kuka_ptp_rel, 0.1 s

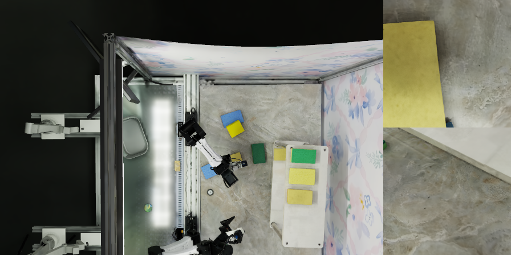R joints 8 39 29 -23 -23 -14, 248 -205 179, 71 48 -51, 56 -83 0, 92. L joints -51 82 54 -45 -11 -64, 213 92 96, 33 -11 -94, 22 -96 19, 92. Camera 5 357 2005, 0 -2 -100, 100 0 0

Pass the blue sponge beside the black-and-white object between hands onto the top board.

R: GRIP(92.5)
L: PTP_REL {A1 -2.16, A2 -0.16, A3 -0.53, A4 1.10, A5 2.46, A6 -2.84}
L: GRIP(92.7)
